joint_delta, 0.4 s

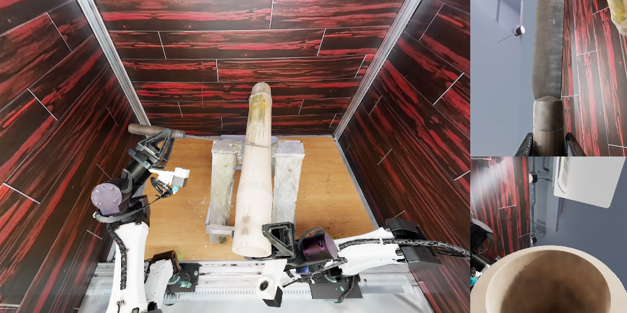R joints 90 71 36 85 4 -95, 10 28 463, 7 67 74, -8 -74 67, 76. L joints 13 48 52 40 49 79, 239 228 528, 63 -64 45, 58 1 -81, 25. Camera -118 58 878, 63 0 -78, -1 -100 -1

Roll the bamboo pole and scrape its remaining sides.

R502494499481501496459 L405787649563430613475
